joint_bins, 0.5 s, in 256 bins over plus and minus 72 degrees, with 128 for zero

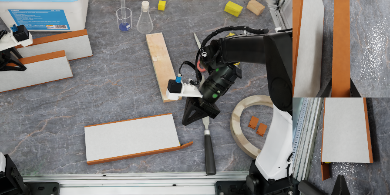R joints 15 109 62 -67 -40 -83, 198 -138 44, -48 54 -69, 86 13 -49, 0. L joints 21 112 86 -68 33 95, 357 345 97, 12 -52 -85, -96 -27 3, 22. Camera -119 -8 727, 50 -2 -87, -1 -100 2

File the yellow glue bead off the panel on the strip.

128 128 128 128 128 128 0 128 128 128 128 128 128 0
